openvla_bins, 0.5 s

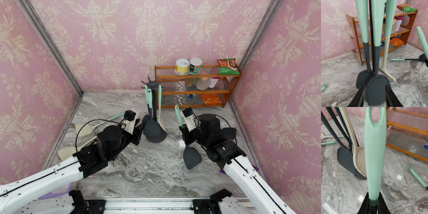R 101 96 661, -46 -17 87, 84 -39 37, 12. L -88 69 628, 49 -49 72, 86 40 -32, 32. Camera 795, 0 -63 -78

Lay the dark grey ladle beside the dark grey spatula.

133 129 136 120 131 124 0 136 124 123 135 128 122 89
